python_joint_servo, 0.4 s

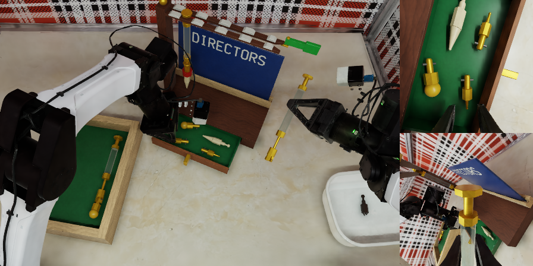R joints -6 75 34 15 -52 37, 354 -216 193, 65 71 -26, 24 -52 -82, 14. L joints -28 133 108 -64 20 69, 374 37 46, -14 -32 -94, -98 15 9, 25. Camera -6 0 755, 47 -4 -88, -2 -100 3
right.servo_j([-0.111, 1.303, 0.594, 0.260, -0.907, 0.647])
right.gripper.move(0.014)
left.servo_j([-0.496, 2.318, 1.889, -1.109, 0.357, 1.210])
left.gripper.move(0.025)

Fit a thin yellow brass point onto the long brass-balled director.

right.gripper.move(0.000)
left.servo_j([-0.512, 2.356, 1.874, -1.065, 0.353, 1.200])
left.gripper.move(0.024)
